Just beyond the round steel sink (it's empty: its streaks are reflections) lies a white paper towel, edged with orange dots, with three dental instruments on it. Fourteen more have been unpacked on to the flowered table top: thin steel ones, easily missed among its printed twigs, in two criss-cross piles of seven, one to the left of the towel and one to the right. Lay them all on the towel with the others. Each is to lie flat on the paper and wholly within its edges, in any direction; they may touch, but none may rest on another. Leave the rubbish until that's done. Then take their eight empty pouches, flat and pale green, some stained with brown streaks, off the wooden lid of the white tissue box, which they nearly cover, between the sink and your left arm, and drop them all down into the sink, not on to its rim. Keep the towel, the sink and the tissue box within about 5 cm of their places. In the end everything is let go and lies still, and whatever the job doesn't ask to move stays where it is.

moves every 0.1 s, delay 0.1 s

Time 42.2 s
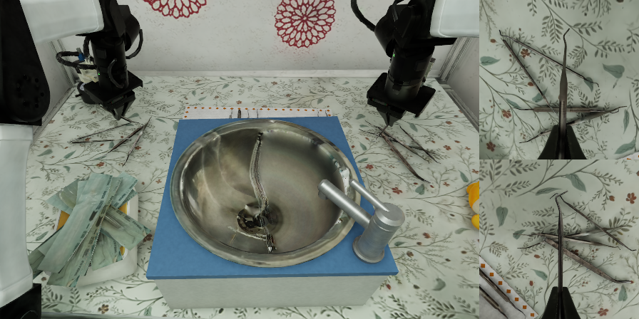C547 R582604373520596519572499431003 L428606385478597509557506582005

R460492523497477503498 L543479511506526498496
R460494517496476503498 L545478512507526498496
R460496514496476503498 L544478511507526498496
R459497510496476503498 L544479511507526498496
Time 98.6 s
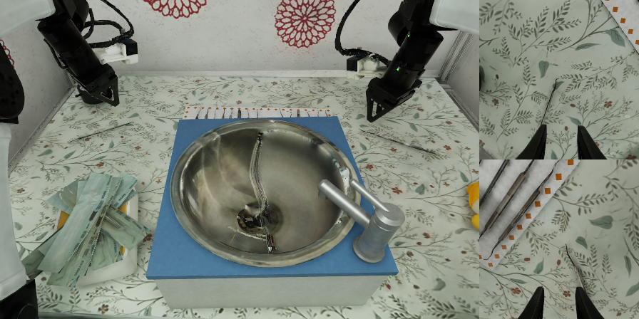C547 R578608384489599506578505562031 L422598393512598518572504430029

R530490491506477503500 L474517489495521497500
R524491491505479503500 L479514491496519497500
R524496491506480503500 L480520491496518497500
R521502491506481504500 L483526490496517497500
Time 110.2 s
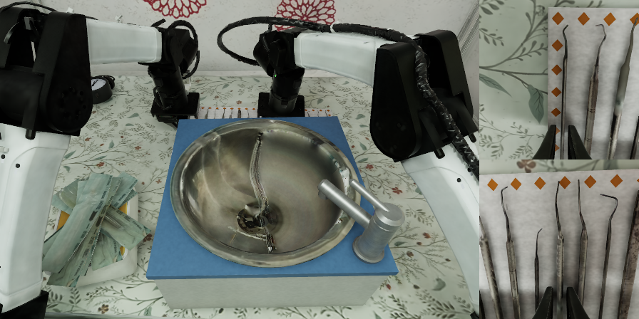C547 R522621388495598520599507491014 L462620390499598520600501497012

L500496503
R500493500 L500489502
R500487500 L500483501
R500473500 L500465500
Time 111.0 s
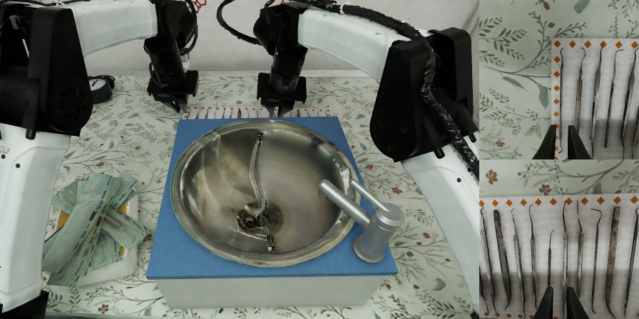C547 R521608389493597524599509491014 L463605393500598522600501496012

R527471488497499497500 L487450459496496500500
R528470491 L487457458497495499500
R535471494501500499540 L487468455497494499540
R539476492502499499540 L486479454496494499540
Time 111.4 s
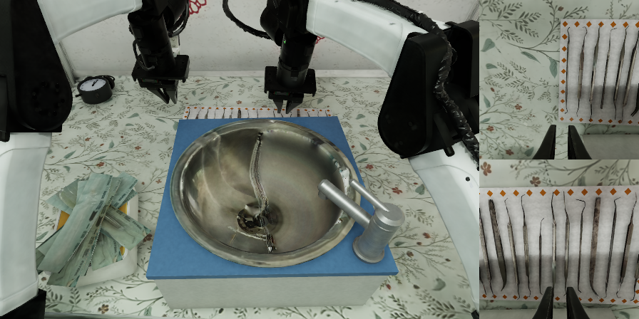C547 R526603385496598520599506491023 L460593383499598517600502497021

R541480492503499499528 L485485452496493499540
R529483499505498501507 L488486465498493498540
R528484503507498501500 L487485466499493498531
R529487503508497501500 L486487464500492498512
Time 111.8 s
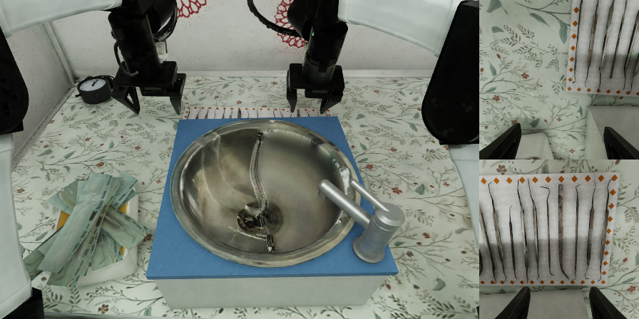C547 R538600380498598517599503490059 L456590370498599511600502500085

R535489499507497501500 L484489456498492498500
R529487502507498501500 L488488467500493498500
R529485504508498501500 L488488468501493498500
R529487503508497501500 L487492463500493498500
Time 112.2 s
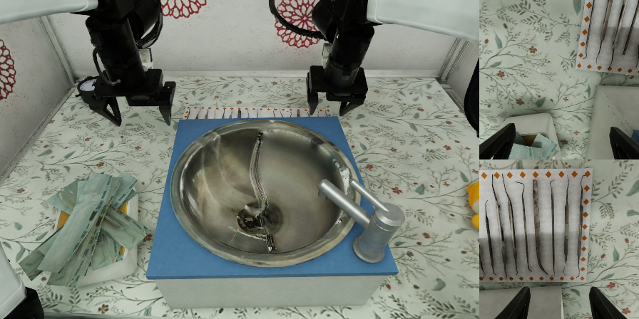C547 R548599378499598519600503491059 L451589359497600507600502504091

R534490498507497500500 L484494455498492498500
R529489501506498501500 L488491467500493498500
R529488502507498501500 L488492467500493499500
R529489500507497501500 L487495462498493499500
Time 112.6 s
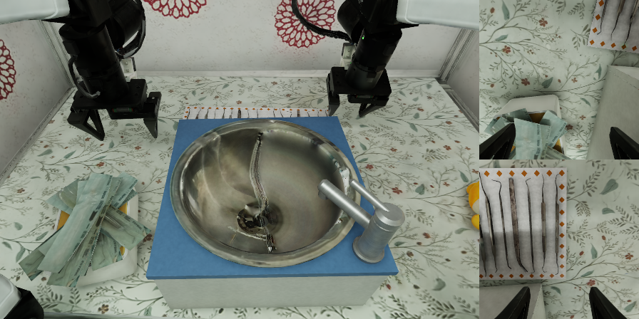C547 R558598375500598521600502491059 L447588348498600505600502508091

R534491496506497501500 L484498453496492499500
R528490499506498501500 L487496463498493499500
R528490500506497501500 L488497461498493499500
R528492499506497501500 L488499459497493499500
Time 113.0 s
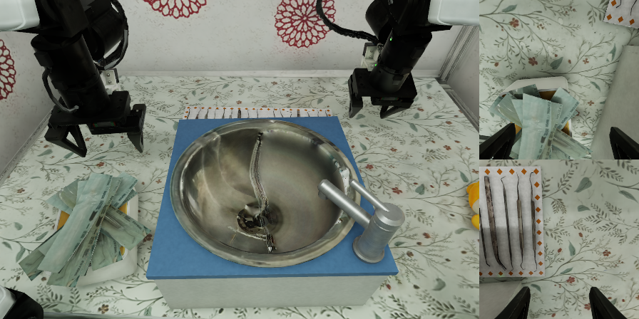C547 R568597373501597523600501491059 L443587337498600502599502512091

R531493496506497500500 L486501456497493499500
R527492498506497500500 L488499464498493499500
R523491500506497501500 L490502469498494499500
R519491501506496501500 L492506473498495499500
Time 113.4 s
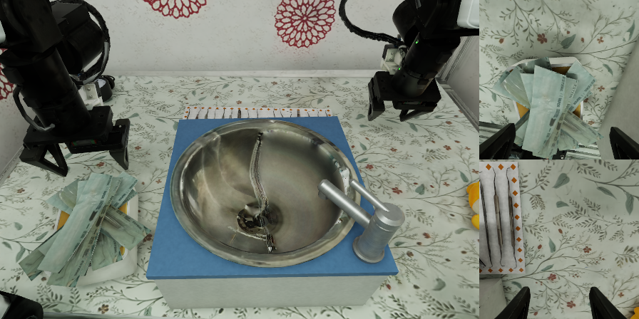C547 R577597370502597524600500491059 L439587327498600500599502516091

R518493500505497501500 L492508474497495500500
R517494499505497501500 L493506477498496500500
R510493501505497501500 L496503484499496500500
R506493502504498501500 L497505488500497499500
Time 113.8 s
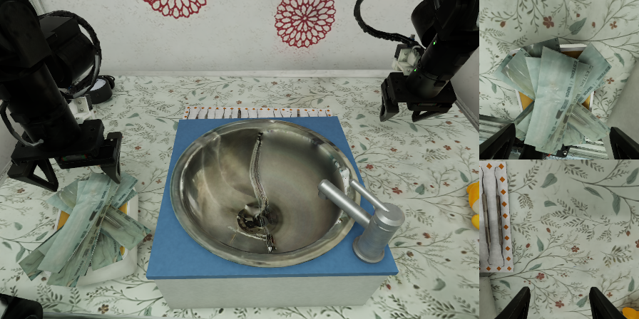C547 R582597368502597526600500493059 L437590321498600498598502518091

R504493503504498501500 L497507490500497499500
R505494503504498501500 L497509491500497499500
R506494502504499501500 L498509494501497500500
R507495502504499502500 L499509496502498500500
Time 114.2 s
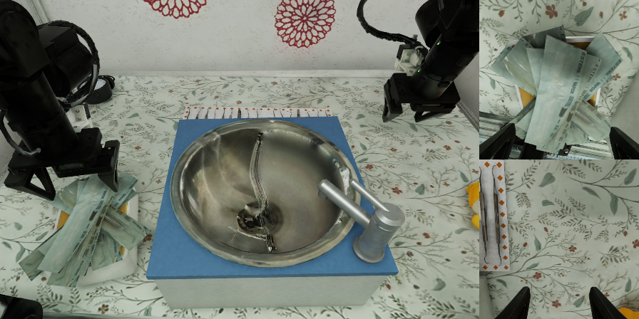C547 R583597368502597526600499494059 L436592319498600495598502519091

R506495501504499502500 L499508496502498500500
R504494502504499502500 L499505497502498500500
R503493503504499501500 L499502497502498500500
R502492503504499501500 L499501497502498500500
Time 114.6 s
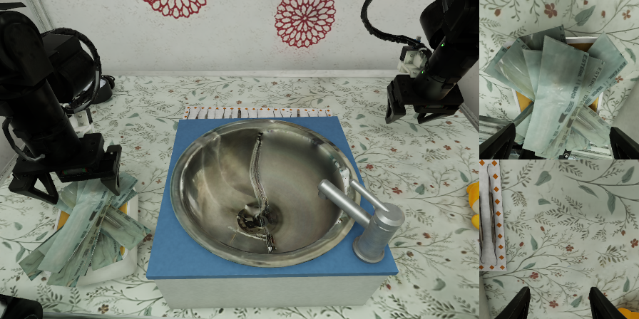C547 R585598368502597526600500494059 L436594319499600496598502519091

R501492503504499501500 L499501496
R501492503504499501500 L499501495
R502494503504499501500 L499500496
R501497502 L499500498
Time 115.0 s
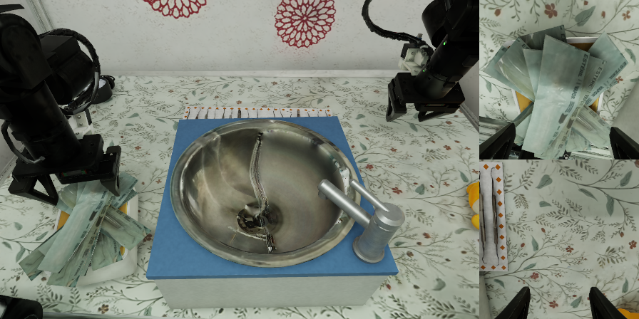C547 R585596368502596528600500494059 L436594319499600497598502519091

hold
hold
hold
hold
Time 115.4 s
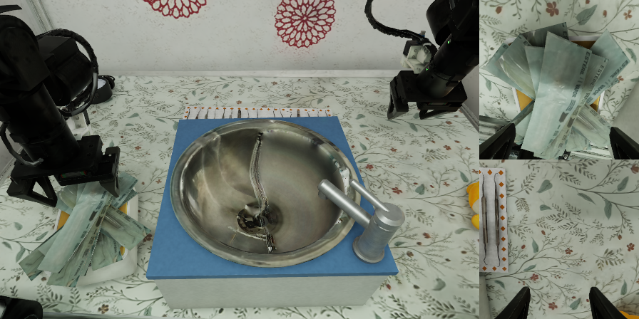C547 R585596369501595530600501495059 L436594318499600497598502521091

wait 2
L501505499
L502510498
L502516499
L502517501
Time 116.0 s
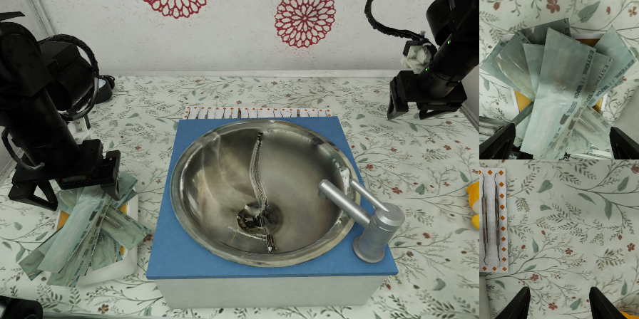C547 R585596369501595530600501495059 L436596317499600496598502521091

L502514504
L502512505
L502511505
L502512504
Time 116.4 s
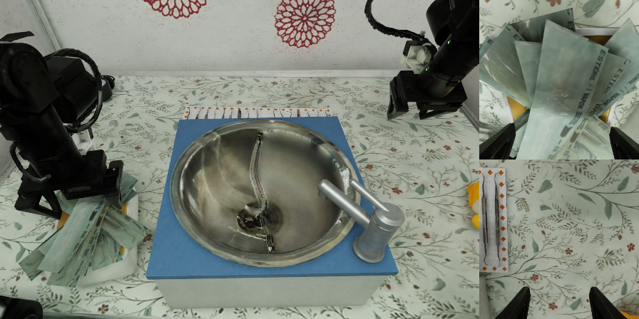C547 R585596369501595530600501495059 L436601317499600496598502522091

L501511503
L501510503
L501510503
L502510503
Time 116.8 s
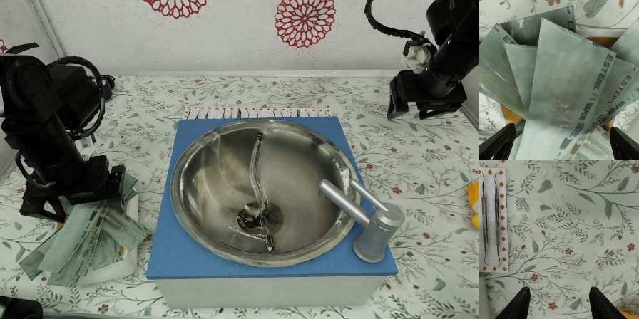C547 R585596369501595530600501495059 L436604317499600497598502522091

L502508502
L501507501
L500506501
L500506501
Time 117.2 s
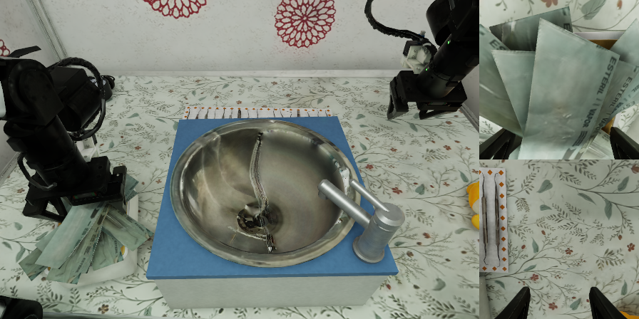C547 R585596369501595530600501495059 L436604317500600498598501522091

L500506500
L500506500
L499505500
L499504499
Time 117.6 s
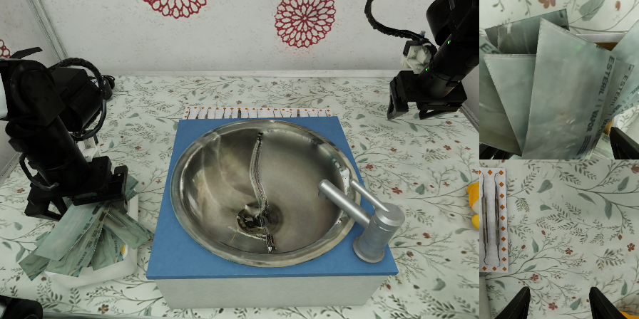C547 R585596369501595530600501495059 L436605318500600498598500522091

L499502499
L499502498
L499502498
L499502498
L499501498
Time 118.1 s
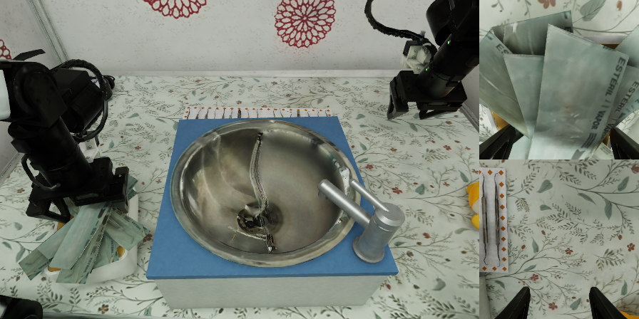C547 R585596369501595530600501495059 L436605318500600498598501522091

L499501498499500501460
L499501498499500501460
L502501499499500499460
L500502498499500499460
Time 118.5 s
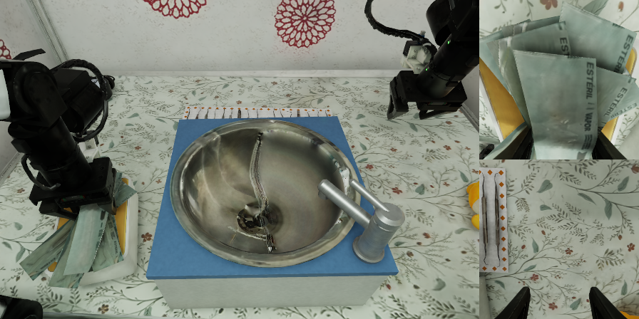C547 R585596369501595530600501495059 L436605318499600498598501522052

L500502498499500499460
L501502498499501500460
L501502498499501499460
L501502498
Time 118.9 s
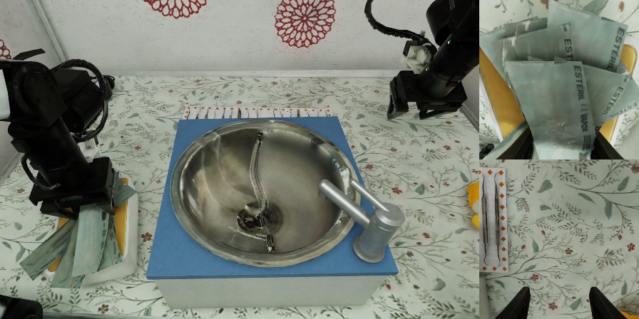C547 R585596369501595530600501495059 L436605318499600498598501522050

L500502498
L501502498
L501502498
L501502498
L501502498
L501502498
L501502498
L501495498499501500505
L501487498
L501469499
L501452501
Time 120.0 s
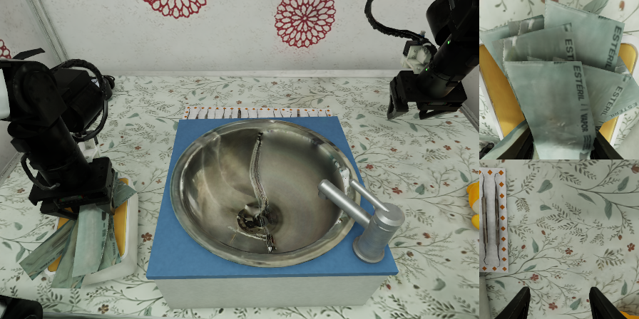C547 R585596369501595530600501495059 L436605318499600497598502522049

L505435502
L508428498
L519436493
L528447491496500500500
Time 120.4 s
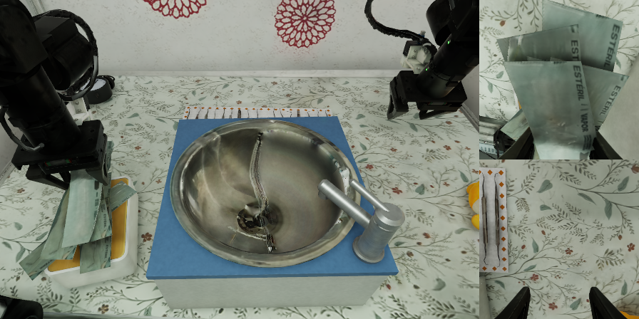C547 R585596369501595530600501495059 L438587322500600502598500521048

L536466490494499500500
L539477493495497500500
L540482496496496500500
L528485497498495499500
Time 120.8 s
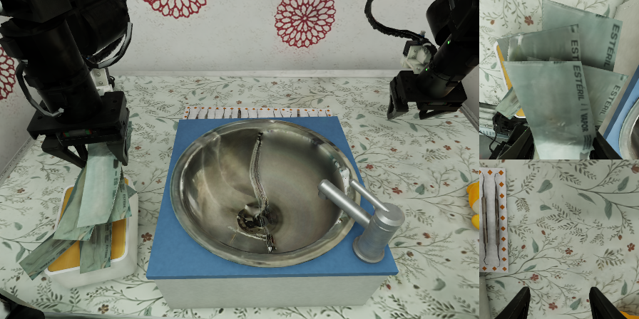C547 R585596369501595530600501495059 L449578321499600499598501518048

L529486500499495499500
L532487500500496499500
L541487503500497499500
L531489501500497499500
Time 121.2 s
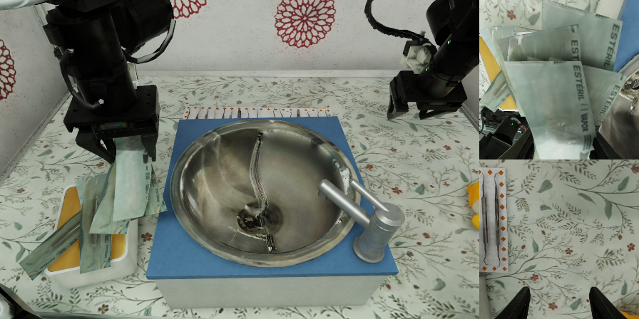C547 R585596369501595530600501495059 L462576322498600497598502519048

L530490502500496499500
L532490502500496499500
L541490503
L531491501
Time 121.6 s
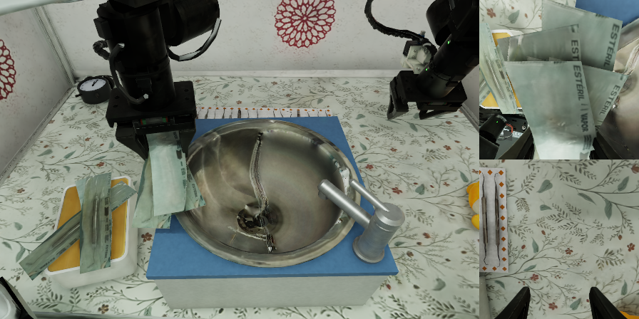C547 R585596369501595530600501495059 L473575323498600497598503520048

L530492501501497498500
L532491502501497498500
L541491503502498497500
L532493501
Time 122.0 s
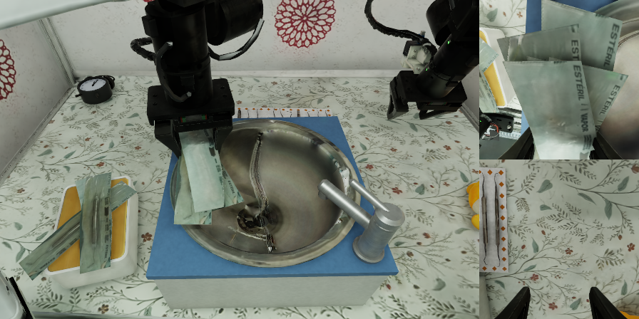C547 R585596369501595530600501495059 L485576324499600498598502520048

L530496501
L532497503501498498500
L540498505501499497500
L537509502499499499500
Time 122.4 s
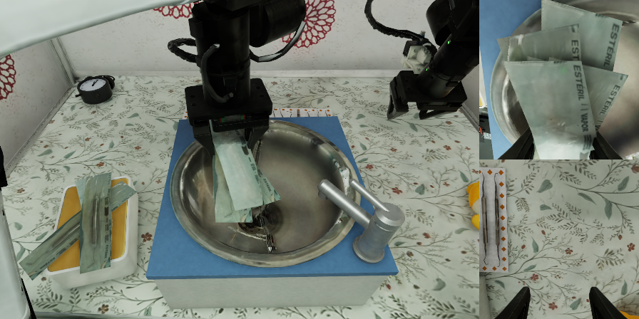C547 R585596369501595530600501495059 L496577326500600499598500521048

L532517502498499501500
L519512500498498501500
L512514501
L507512500
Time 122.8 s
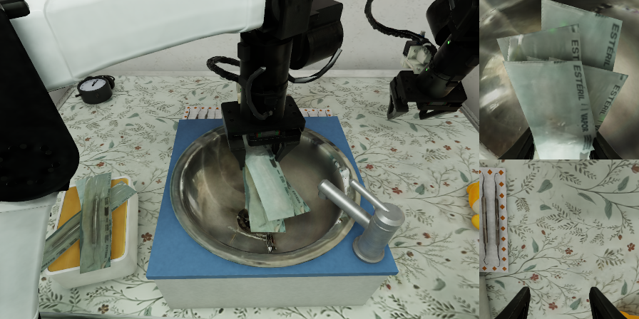C547 R585596369501595530600501495059 L505584326497600497598504521048

L504515500
L505512499
L506505501502500496500
L507500501503500496500
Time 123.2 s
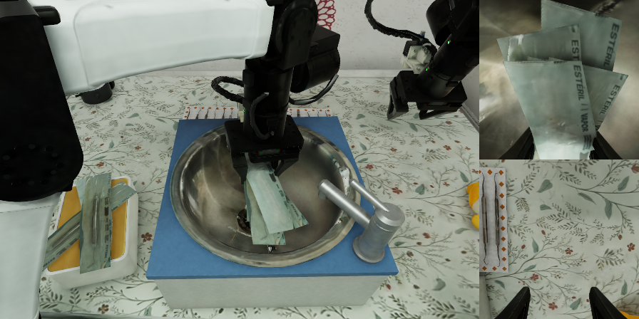C547 R585596369501595530600501495059 L505592326495600495597506522048

L505498500502500496500
L504498499502500497500
L503497498502501497500
L503496499502501497500
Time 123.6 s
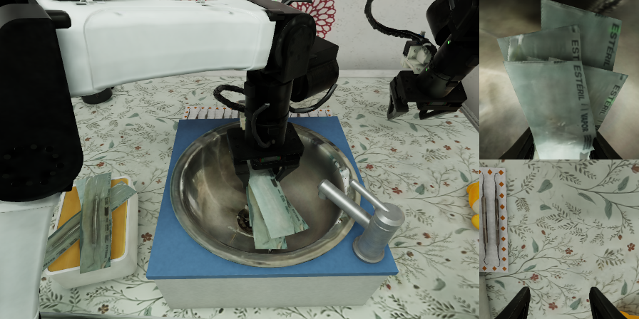C547 R585596369501595530600501495059 L506597326496600496597505522048

L503496498502501497500
L503492499502500497500
L502490499502500497500
L503487499502500497500
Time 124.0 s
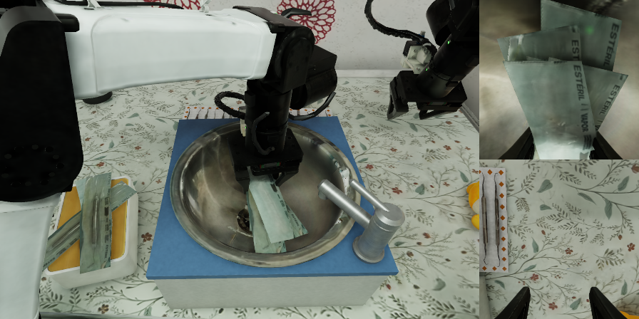C547 R585596369501595530600501495059 L506599326496600496597505522048

L502487498501501497500
L501486498
L501486498
L501487498
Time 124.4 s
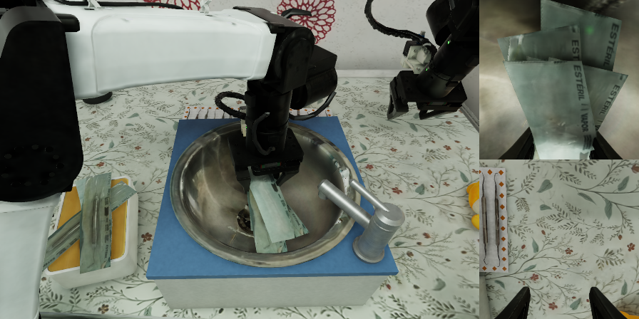C547 R585596369501595530600501495059 L507599326497600496597504522048

L501488498
L501491498
L501495499
L501498500
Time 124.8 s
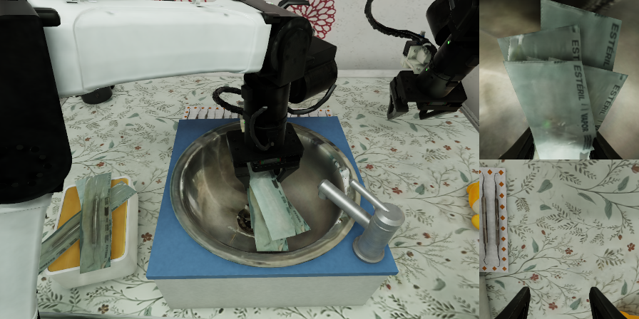C547 R585596369501595530600501495059 L507597326499600497598502522048

hold
hold
hold
hold
L500501501501500500532
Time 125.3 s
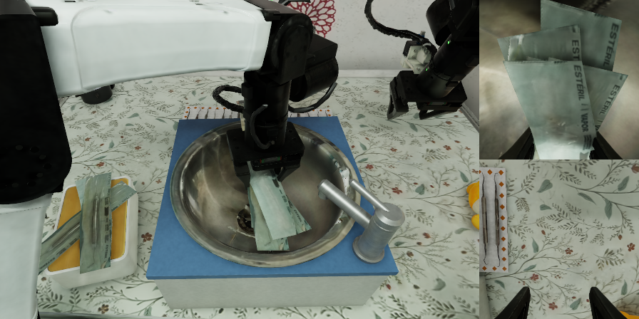C547 R585596369501595530600501495059 L507596326499600497598502522048

L500501500500500500532
L500501500500500500519
hold
hold
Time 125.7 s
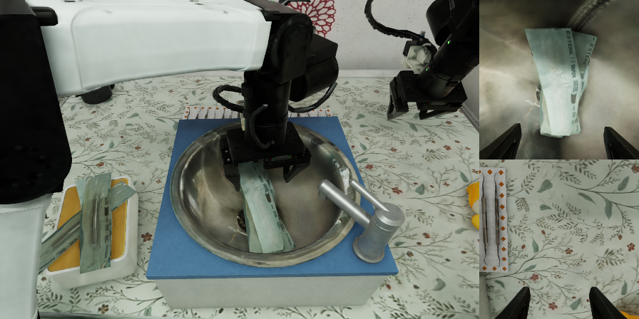C547 R585596369501595530600501495059 L507596326499600497598502521079

hold
L500494500
L500486500
L498469500
L496457499
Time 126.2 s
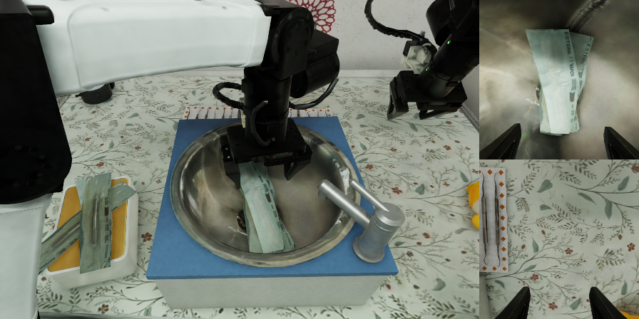C547 R585596369501595530600501495059 L507593326500600497598500521079

L482459496499502502500
L469467492498504504500
L455482488496507506500
L448487490497508505500
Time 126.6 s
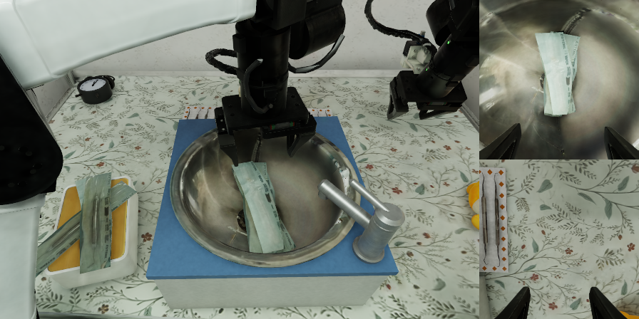C547 R585596369501595530600501495059 L505580326503600500598497518079

L445492491497508504500
L463497495498507503500
L466500496499507502500
L464503496499508502500
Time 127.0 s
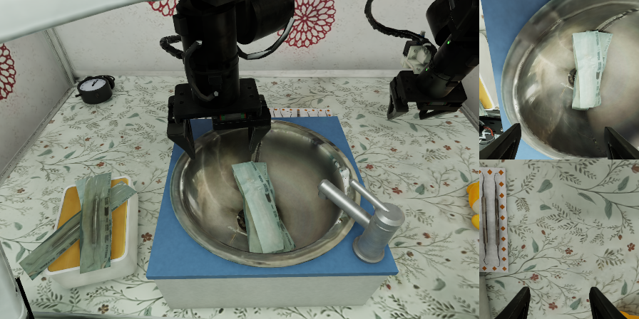C547 R585596369501595530600501495059 L491575324501600498599500513079

L455504495499509502500
L466500499500507501500
L467501499501508500500
L465504498500509501500
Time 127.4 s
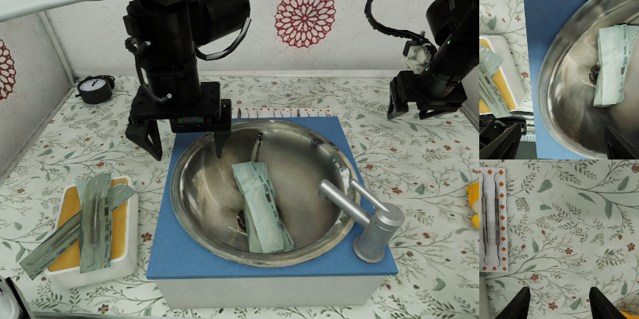C547 R585596369501595530600501495059 L479574322500600498600501505079

L455506497499509501500
L466503499500507501500
L467503499500508500500
L465505497500509501500
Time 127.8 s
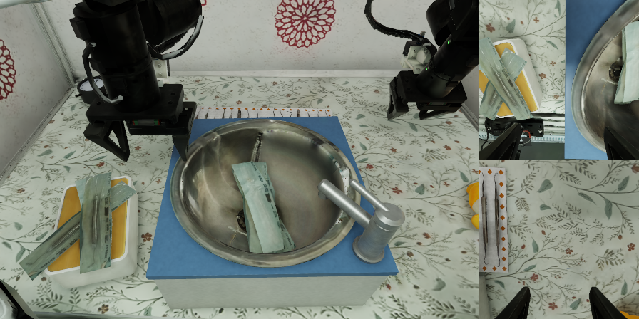C547 R585596369501595530600501495059 L467574321500600498600500499079

L457507495499510501500
L467505497500508501500
L468506497500509501500
L464509497499510501500
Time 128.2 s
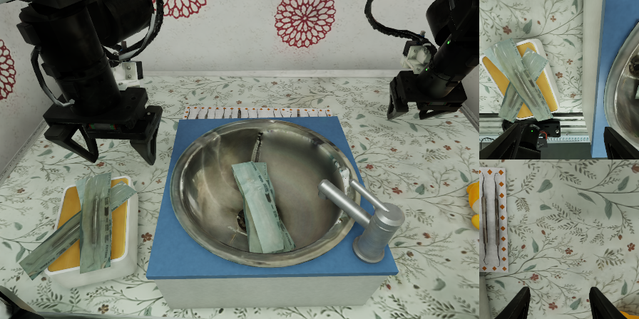C547 R585596369501595530600501495059 L456574320500600498600500492080

L456511496499510501500
L467508498500508501500
L471513497500510501500
L471520497499510501500
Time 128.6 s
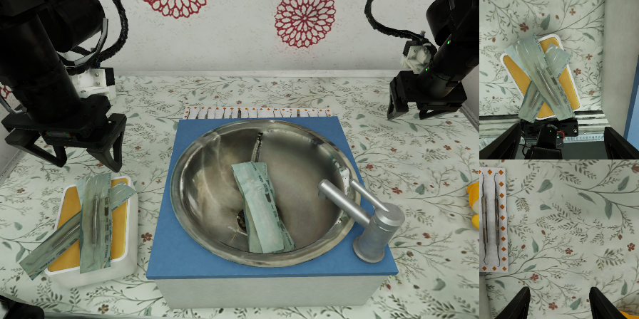C547 R585596369501595530600501495059 L444576319499600498599500486080

L474520498499507501500
L483523501500505501500
L492525505501505500500
L495528504501503500500
